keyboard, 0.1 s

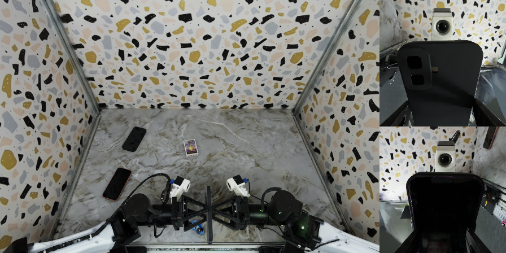R 83 626 211, -100 5 5, 5 100 1, 57. L 49 629 210, 100 -7 1, -7 -100 1, 74. Camera 889, 1 76 65, 100 -1 0

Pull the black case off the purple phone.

R> a1 x1 L> d1 x14
